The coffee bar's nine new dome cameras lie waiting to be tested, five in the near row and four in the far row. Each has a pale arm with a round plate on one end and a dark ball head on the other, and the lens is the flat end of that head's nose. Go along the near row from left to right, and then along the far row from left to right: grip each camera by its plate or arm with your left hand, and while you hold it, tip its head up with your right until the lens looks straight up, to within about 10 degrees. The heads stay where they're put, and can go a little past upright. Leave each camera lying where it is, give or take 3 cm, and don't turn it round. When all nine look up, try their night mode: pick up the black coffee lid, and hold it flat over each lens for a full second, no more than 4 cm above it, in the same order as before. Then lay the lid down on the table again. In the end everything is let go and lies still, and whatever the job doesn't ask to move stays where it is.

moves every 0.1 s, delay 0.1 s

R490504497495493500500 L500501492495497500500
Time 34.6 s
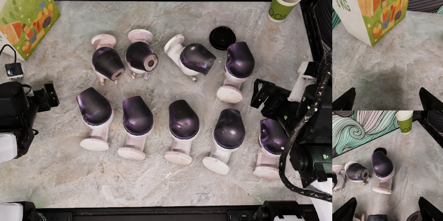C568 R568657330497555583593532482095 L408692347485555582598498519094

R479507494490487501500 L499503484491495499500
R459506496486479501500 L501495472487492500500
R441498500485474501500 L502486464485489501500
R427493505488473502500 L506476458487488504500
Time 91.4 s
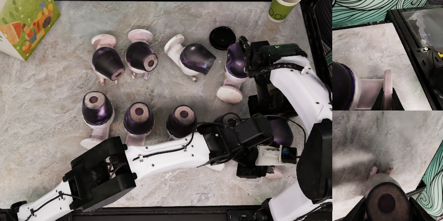C568 R577684317536591480593464502064 L574689285576561477476494403012

R513491497526552496490 L501500497
R515490495526553493490 L500500497
R513491491525554489490 L500500497
R512492488524554486490 L500501497
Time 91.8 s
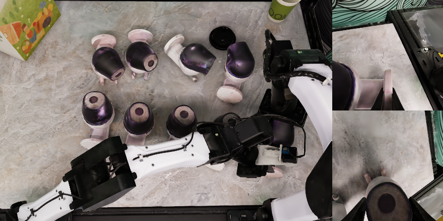C568 R582681316532594487580466451064 L574689286576560477475495403012

R509492483521554483490 L500501497
R507491480519554480490 L500501498
R504492481516553478490
R502492482514551476490
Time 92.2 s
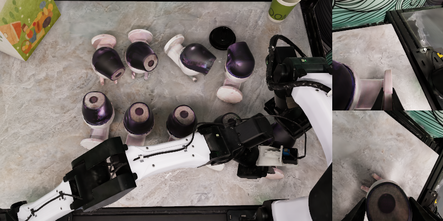C568 R586679312540591487540470413064 L575689285576560477474495403012

R499496487509539481490 L498501500
R497499492504528487490 L498502500
R498499497502517492490
R499498499501510495490
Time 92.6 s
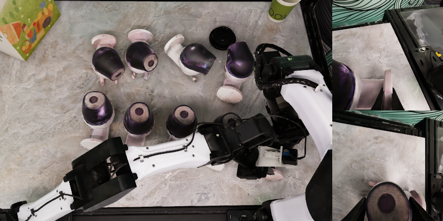C568 R586678308549585479503475403064 L574689284576561475474494404012

R499498500501506496490
R499498501500504497490
R499498501500503497490
R499499502500502498490
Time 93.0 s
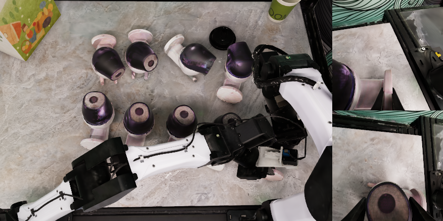C568 R586678308549584477497475403064 L574689284576561475474494404012

R499499502
R499499502
hold
hold
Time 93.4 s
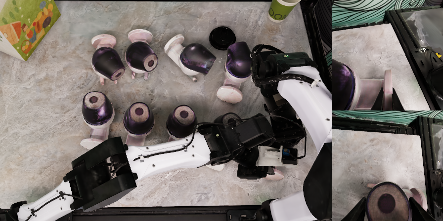C568 R586678308551583476495475403064 L574689285576560476474493404012

hold
hold
hold
R493502501503497514514
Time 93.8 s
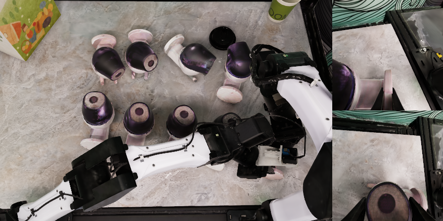C568 R586678308551583477495476403064 L575689285576560476474494404012

R486503504506494527507
R484502505508487542506
R485500505509480550500
R487502503507472551511
